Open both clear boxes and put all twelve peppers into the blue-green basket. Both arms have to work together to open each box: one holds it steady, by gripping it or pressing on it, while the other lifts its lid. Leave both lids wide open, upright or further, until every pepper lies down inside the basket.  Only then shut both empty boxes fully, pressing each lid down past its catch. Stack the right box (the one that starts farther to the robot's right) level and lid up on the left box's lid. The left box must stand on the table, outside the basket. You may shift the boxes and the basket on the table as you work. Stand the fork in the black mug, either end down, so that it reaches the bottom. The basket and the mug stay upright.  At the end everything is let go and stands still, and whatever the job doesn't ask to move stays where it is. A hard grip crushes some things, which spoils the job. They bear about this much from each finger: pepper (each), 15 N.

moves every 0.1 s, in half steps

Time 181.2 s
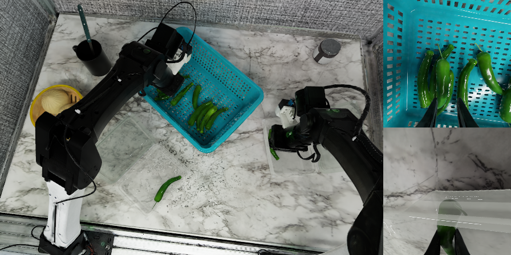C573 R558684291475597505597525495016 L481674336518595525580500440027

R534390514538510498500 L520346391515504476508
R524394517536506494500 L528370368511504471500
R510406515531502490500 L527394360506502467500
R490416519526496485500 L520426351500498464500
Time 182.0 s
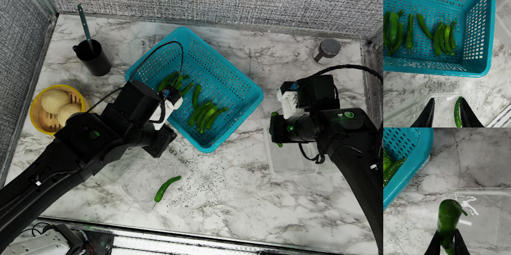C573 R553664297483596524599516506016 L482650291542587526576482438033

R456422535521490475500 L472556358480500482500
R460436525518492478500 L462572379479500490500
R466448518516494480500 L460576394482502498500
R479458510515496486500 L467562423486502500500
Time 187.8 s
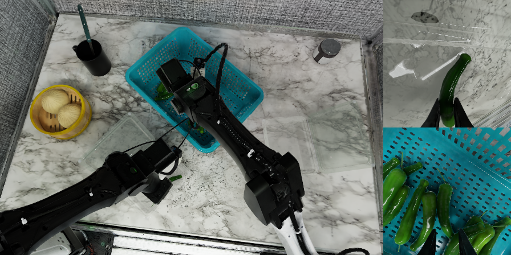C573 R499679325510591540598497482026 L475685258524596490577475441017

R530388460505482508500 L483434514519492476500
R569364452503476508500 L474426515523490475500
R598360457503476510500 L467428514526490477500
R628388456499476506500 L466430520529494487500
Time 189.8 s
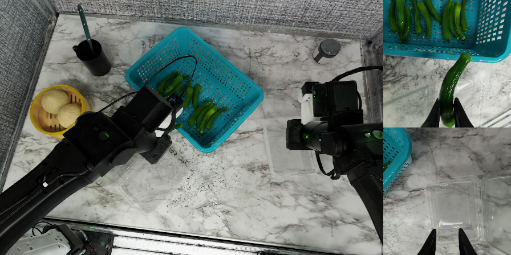C573 R562652292502594533600498499026 L476652288522594525576499435017

R498494498 L499494510
L503494506
L504496504
L504496504
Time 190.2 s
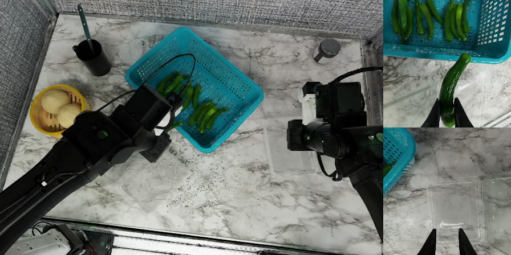C573 R561651291500594535600500500026 L476651289522594526576500435017

L504498502
hold
hold
hold
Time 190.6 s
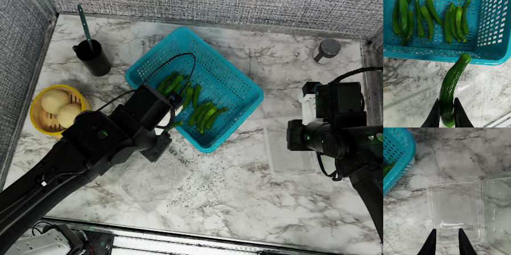C573 R561651291500594535600500500026 L476651289523594527576500435017

hold
L508492521502500498500
L517484542506498495500
L536480587509498493500
L545484618511500493500
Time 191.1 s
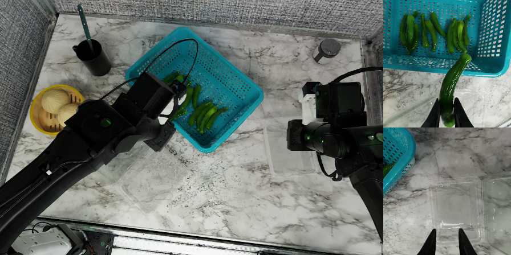C573 R561651291500594535600500500026 L480648298525592531577501436017

L554508639509502493500
L554532641506504495500
L544572626498504500500
L537598613492506503500
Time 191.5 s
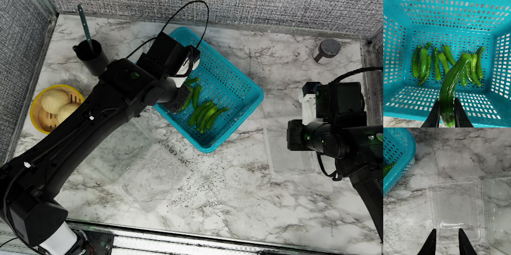C573 R561651291500594535600500500026 L488654321525591534578503438017

L517616579487504508500
L504620552483502508500
L499600524485502508500
L501578512486502504500
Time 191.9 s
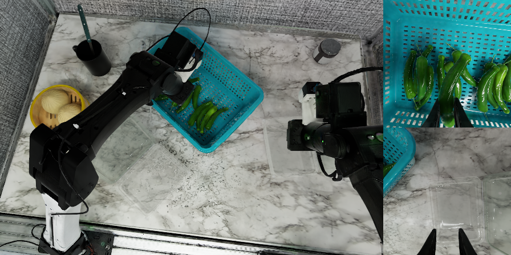C573 R561651291500594535600500500026 L488671330519594528578503438017

L505560506488502501500
L506552503490502501500
L504538502492502501500
L502526498494502499500
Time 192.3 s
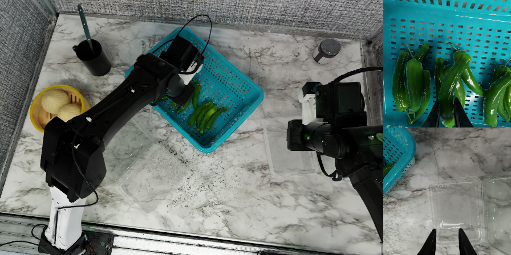C573 R561651291500594535600500500026 L488679331517596524578502437017

L502516498494502499512
L502510498496500498512
L502512496494500499507
L499516494494500499500
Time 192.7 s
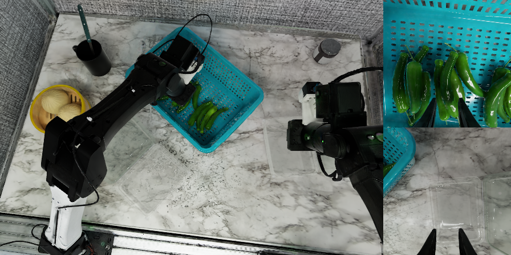C573 R561651291500594535600500500026 L489679331518595524578502437028

L499514494494500499500
L497512494
L497508494
L500506496
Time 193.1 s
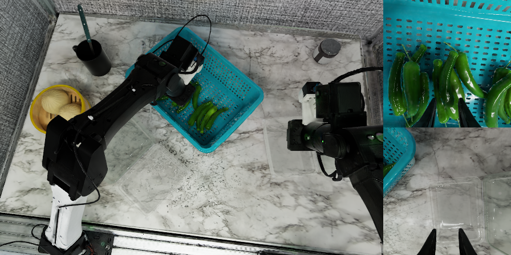C573 R561651291500594535600500500026 L489680331518596523578500437028

L498504496
L498504496
L498502496
L498502496
L498502498
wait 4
R486504498507514505500 L498484496502502500500
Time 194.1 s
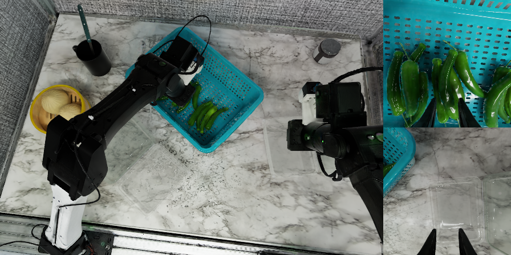C573 R561651291500594535600500500026 L489680331518596522578500437028

R469508495513528513500 L497464494504502498500
R435520475516536520500 L476436487506502497500
R401524465521538526500 L460406480508502495500
R378528455522538534500 L429376474509504493500
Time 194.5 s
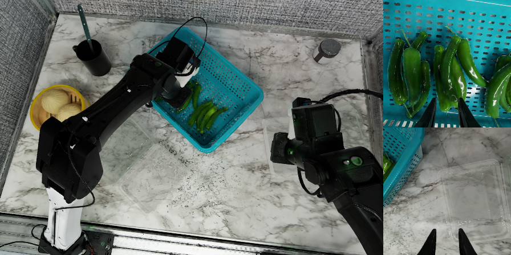C573 R550656283497592539599508488026 L484677328517597520578499437028

R373528458525542542500 L411358474511506491500
R371518466524546550500 L394366466505512491500
R372510472522550556500 L387386458497518494500
R369498476519550562473 L384422451488522497472
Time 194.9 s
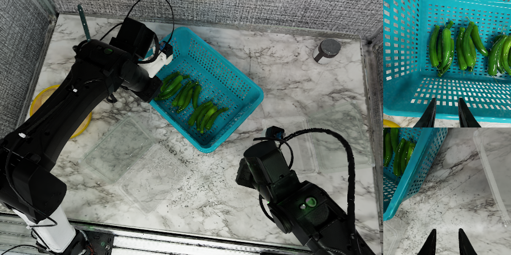C573 R529662272485588546593529475018 L466659326521595521577497436019

R367494477515550567473 L381450445480524498472
R362488471510550569491 L391480426470524497490
R359486465504548572500 L401498408463522494500
R358494455495542567500 L423508386461518492500
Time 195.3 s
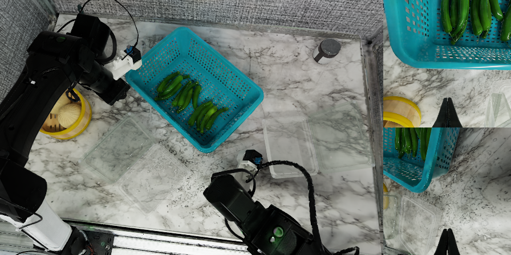C573 R507663263467579551574555462000 L446660318522598504574486434000

R359508447487536562500 L437512372461514492500
R375532448483528542500 L456504374467510492500
R390546450483522528500 L467498385473506491500
R420548471487516513500 L480492412481504492500
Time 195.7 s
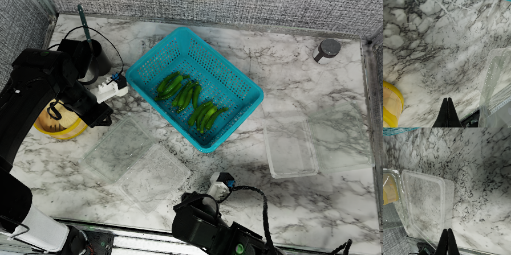C573 R490671252459579546562561450000 L437665300523596483572471437000

R438538489495512507500 L486488431487504493500
R455508507501510506500 L497484458495504494500
R465490512505508508500 L501480474499502494500
R475484511507506507500 L504476483501502494500
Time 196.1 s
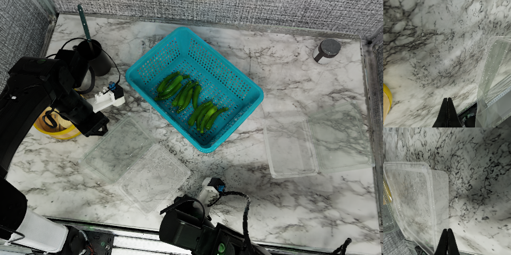C573 R486676251460580545559560446000 L436666294524595478571468438000

R481486508507504505500 L505476487
R483488508506502503500 L505476487
R483490508506502503500 L505476487
R485492508 L505480487
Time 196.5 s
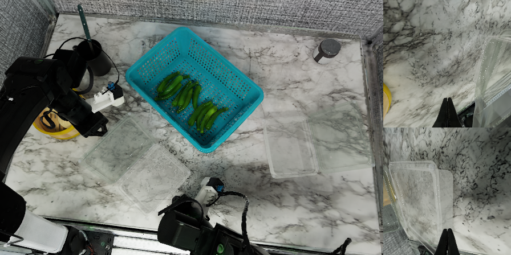C573 R484674251459579546557562446000 L436664293525594479571467437000

R491496505 L503488492
R496498502 L502496496
hold
hold
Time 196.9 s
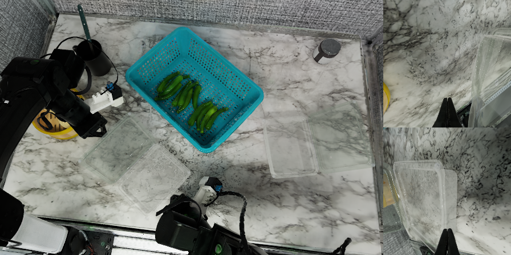C573 R483674252459578548557563447000 L436663293526594479570467437000

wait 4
R496512502498500496500 L500502500
R491522507497500492500 L500502498498498502500
R489530509495502491500 L505496489
R491534511495502491500 L512490481
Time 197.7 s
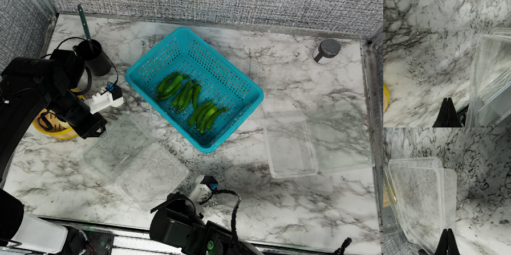C573 R481676253461579547558561446000 L436663292526594479570466437000

R501528506495502491500 L517480470498496502500
R506518503497502494500 L522470463
R506504503 L528462463
R506500503 L530460466498496500500
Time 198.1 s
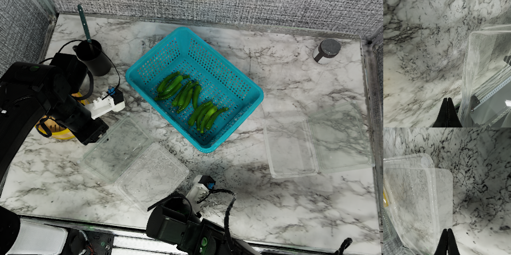C573 R480679253463581546560559445000 L439659288525594479571467438000

R506500503 L535462470496494500500
R506500503 L537460470496490500500
R506500503 L553456468502490500500
R506500503 L565450467508492499500
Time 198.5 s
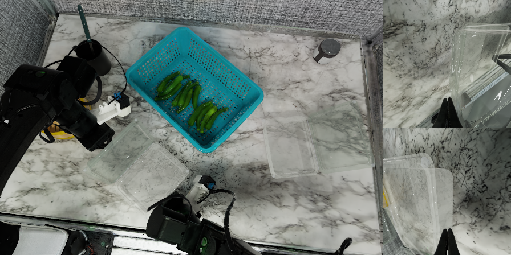C573 R480679253463581546560559445000 L445655282525594477572466440000

R506500501 L576458461510492497500
R504500500 L580472457508492497500
L580494457506492495500
L582510459506492495500
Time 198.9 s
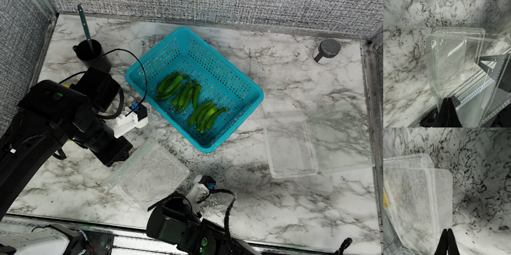C573 R481679253464581546560558445000 L457652274525595479571467438000

L576528459506494495500
L572536460508496495500
L554540464506498497500
L541538471504498498500
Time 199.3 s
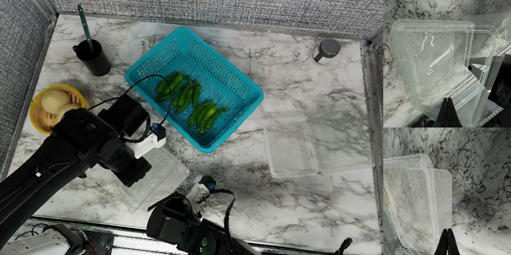C573 R481680253464581546560558445000 L465658265524594477570467437000

R516486484500496504500 L527522491506496497500
R533472468503492506500 L519506504506496495500
R569454448507484509500 L527508507509496493500
R592446437511476511500 L533518504509496493500
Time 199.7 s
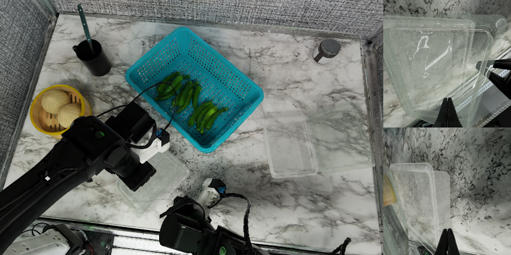C573 R488673249458577548557563448000 L467662262524594477571467438000

R611440465519478508500 L535530492506500497500
R615434503525482507500 L535534488500502502500
R610434550528492497500 L528536495496502504500
R609438576531498487500 L520542502493500509500
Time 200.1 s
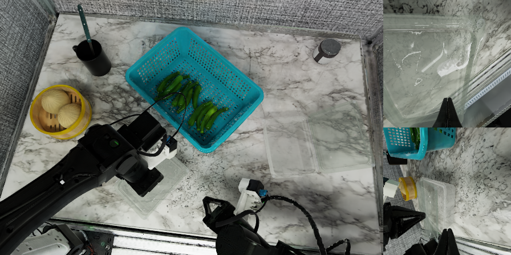C573 R507658253451565558551575458000 L471667260522594475570467437000

R602442581527500473500 L513542505493500509500
R596440582526498465500 L511540505493500511500
R593424580524496461500 L511528507497500506500
R597418580523494457500 L509522505
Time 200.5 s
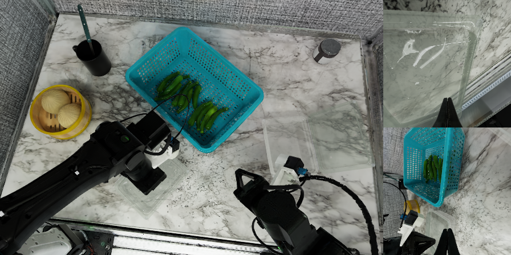C573 R526647269467563571558573462000 L471670259519594471571467439000

R605424573517492452500 L509522505
R610432568512490448500 L509522505
R616444562504488445500 L509522507
R619450555498486442500 L509522505
